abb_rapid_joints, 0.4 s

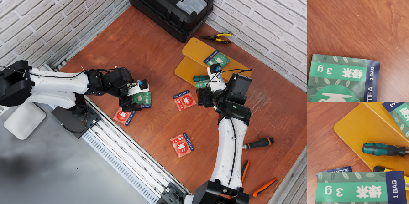R joints 23 98 82 -40 -21 -26, 386 -82 186, 35 53 -78, 81 -58 -3, 77. L joints -31 62 21 -12 15 2, 202 132 48, 36 -51 -78, -65 -74 19, 88. Camera 32 -116 957, 22 20 -96, 66 -75 0
T_ROB_R: MoveAbsJ [22.7,97.7,82.5,-40.3,-20.6,-25.7], vmax, fine, tool0;
T_ROB_R: g_MoveTo 77.0;
T_ROB_L: MoveAbsJ [-30.5,62.4,20.9,-11.8,15.0,2.4], vmax, fine, tool0;
T_ROB_L: g_MoveTo 87.7;

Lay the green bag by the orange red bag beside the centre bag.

T_ROB_R: MoveAbsJ [21.7,105.9,94.2,-39.2,-5.8,-7.3], vmax, fine, tool0;
T_ROB_R: g_MoveTo 71.5;
T_ROB_L: MoveAbsJ [-29.6,59.2,17.5,-10.4,11.1,14.5], vmax, fine, tool0;
T_ROB_L: g_MoveTo 88.6;
